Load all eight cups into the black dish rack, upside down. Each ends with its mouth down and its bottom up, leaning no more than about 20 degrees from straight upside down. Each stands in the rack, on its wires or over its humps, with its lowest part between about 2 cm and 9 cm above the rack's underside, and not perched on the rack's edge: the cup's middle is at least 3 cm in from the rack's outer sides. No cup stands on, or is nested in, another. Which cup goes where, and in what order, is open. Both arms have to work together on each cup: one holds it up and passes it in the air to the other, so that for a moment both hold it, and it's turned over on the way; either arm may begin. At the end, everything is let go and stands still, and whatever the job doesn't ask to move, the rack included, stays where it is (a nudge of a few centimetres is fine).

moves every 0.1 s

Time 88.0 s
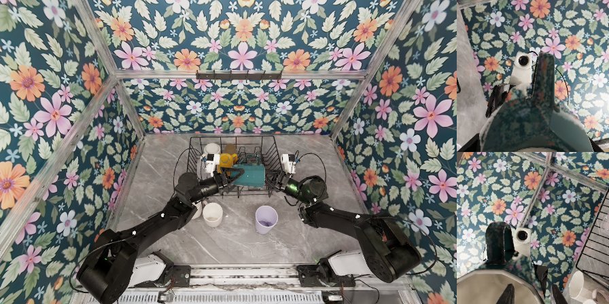C551 R532657355412478542498590544029 L514650347593493537501402478077

R518517485496503488500 L472499504500497503490
R495529483493504482500 L483508512497492512490
R481544481492505471500 L498521521494489524490
R482558485492509461500 L502529531491485533490
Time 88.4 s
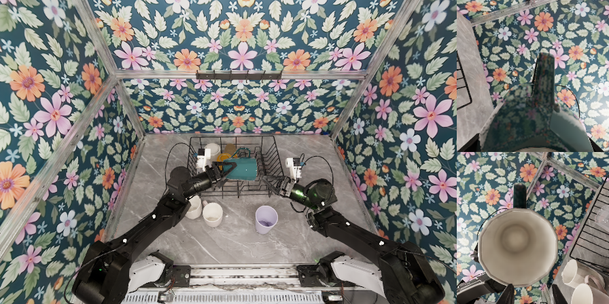C551 R531657347410489542511588547029 L508647352589500545512403477077

R490560488494508452500 L500537534491485543490
R495559487497505447500 L497548535489487550490
R503560484497500444500 L493558530487492556490
R508564478497495442500 L489564523486496559490
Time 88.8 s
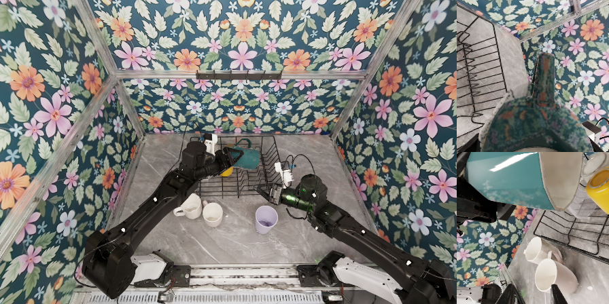C551 R526663341413525543546574550029 L511650366575535556551416483077

R513562474497490442500 L486562514486502559490
R516558472497486442500 L483558508487506559490
R519554471497482444500 L480554503487511558490
R522548470497479446500 L478551500487515557490
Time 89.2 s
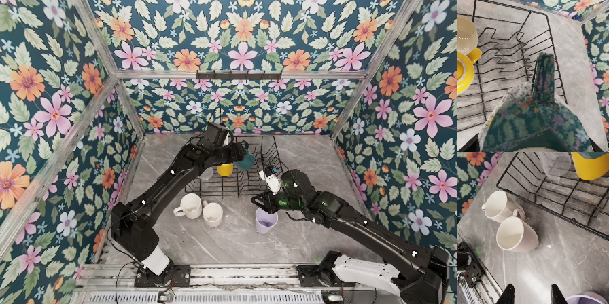C551 R525672334430564532567544560029 L511661374549571551586451485077

R524543470497476448500 L476548497487518554490
R525538470497474449500 L474546494486520552490
R526534470497472451500 L474547487486517542490
R528530471496470452500 L475549483487513533490
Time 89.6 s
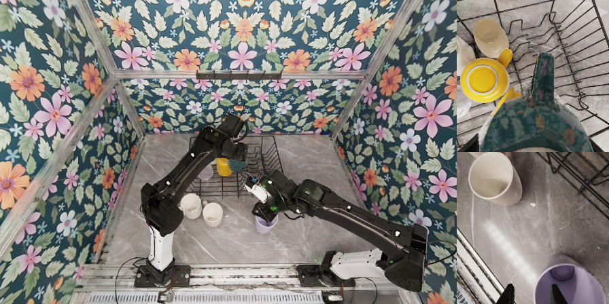C551 R526678327457589516561515578029 L509670379524587542595488472077

R529526473495470455500 L477541479488508523490
R529522475495471458500 L482530482490505515490
R528518479495476464500 L486525485491503511490
R526514482495480470500 L488524486491501509490
